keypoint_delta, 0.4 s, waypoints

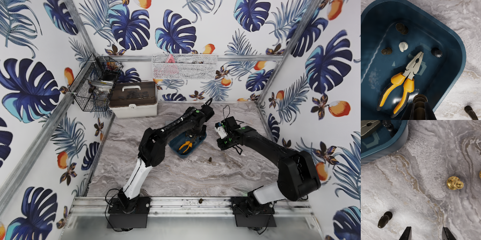R 236 770 439, -13 94 31, 92 -1 40, 32. L 89 748 499, 6 96 26, 97 0 -23, 13. Camera 875, 0 78 63, 100 1 0

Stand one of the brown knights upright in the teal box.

R457511444473489499470490522 L451512528471497518494498500
